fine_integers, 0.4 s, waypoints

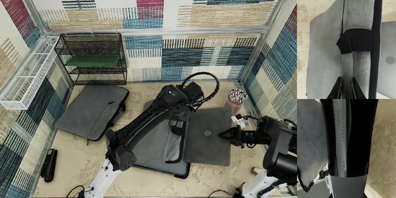R 279 -291 106, 32 80 -50, -8 -50 -86, 15. L 329 -68 218, 43 -8 -90, -19 -98 0, 18. Camera -124 40 876, 64 1 -77, -1 -100 -3
27869,-29113,10593,-20892,2814,-2953,1496,32936,-6824,21820,30130,-2887,6857,1776

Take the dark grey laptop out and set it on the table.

24347,-30814,13349,-21133,3324,-1626,0,32833,-6783,21996,30090,-2820,6816,0
